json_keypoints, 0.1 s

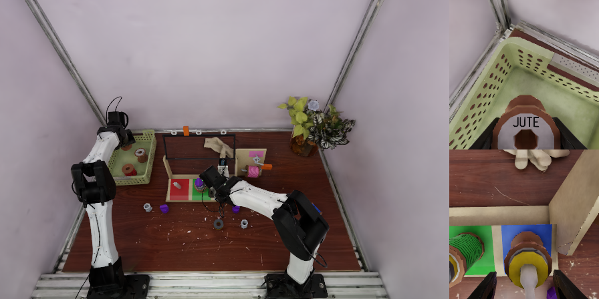R 344 -55 101, 60 0 -80, -1 -100 -2, 60. L 601 433 97, 51 32 -80, 52 -86 -1, 53. Camera -112 -68 900, 63 0 -77, -1 -100 -1
{"right": {"points": [272.3, -55.5, 196.6, 344.9, -15.3, 101.2, 343.8, -95.0, 100.0]}, "left": {"points": [539.9, 394.9, 193.3, 620.2, 401.5, 97.0, 582.1, 464.3, 97.6]}}

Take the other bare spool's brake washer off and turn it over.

{"right": {"points": [274.8, -57.2, 198.2, 349.2, -17.9, 103.7, 347.3, -98.0, 102.9]}, "left": {"points": [542.3, 398.7, 167.0, 611.6, 420.9, 70.2, 594.6, 449.2, 70.1]}}
